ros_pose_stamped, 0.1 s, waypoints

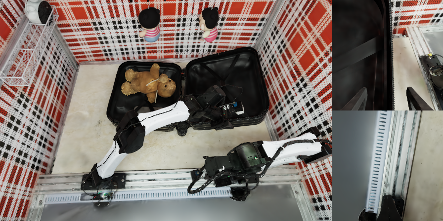R -25 -149 143, -7 36 -93, 99 16 -1, 0. L 199 -274 187, -11 -80 -58, -99 12 1, 54. Camera -166 17 930, 50 -1 -86, -4 -100 -1
right_pose: {position: {x: -0.0252, y: -0.1490, z: 0.1428}, orientation: {x: -0.638, y: -0.747, z: -0.118, w: 0.145}}
right_gripper: {position: 0.0000}
left_pose: {position: {x: 0.1991, y: -0.2745, z: 0.1873}, orientation: {x: 0.591, y: -0.665, z: 0.299, w: 0.344}}
left_gripper: {position: 0.0536}

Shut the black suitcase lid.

right_pose: {position: {x: -0.0253, y: -0.1488, z: 0.1421}, orientation: {x: -0.636, y: -0.749, z: -0.118, w: 0.146}}
left_pose: {position: {x: 0.1980, y: -0.2741, z: 0.1861}, orientation: {x: 0.594, y: -0.667, z: 0.300, w: 0.336}}
left_gripper: {position: 0.0534}
